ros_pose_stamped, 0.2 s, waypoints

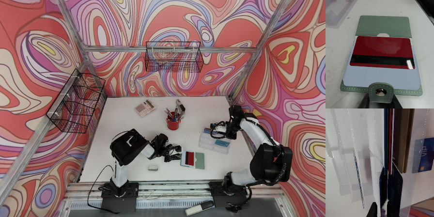R 282 -343 118, 14 -6 -99, 94 -31 15, 13. L 184 -41 13, -10 -85 -51, -99 11 2, 21. Camera -124 74 888, 63 -1 -77, -2 -100 1
right_pose: {position: {x: 0.2821, y: -0.3432, z: 0.1178}, orientation: {x: 0.808, y: 0.584, z: 0.042, w: 0.065}}
right_gripper: {position: 0.0130}
left_pose: {position: {x: 0.1836, y: -0.0408, z: 0.0129}, orientation: {x: 0.585, y: -0.643, z: 0.324, w: 0.375}}
left_gripper: {position: 0.0208}

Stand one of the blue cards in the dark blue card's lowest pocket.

right_pose: {position: {x: 0.2812, y: -0.3424, z: 0.1196}, orientation: {x: 0.808, y: 0.583, z: 0.046, w: 0.069}}
right_gripper: {position: 0.0140}
left_pose: {position: {x: 0.1843, y: -0.0413, z: 0.0129}, orientation: {x: 0.589, y: -0.639, z: 0.325, w: 0.373}}
left_gripper: {position: 0.0139}
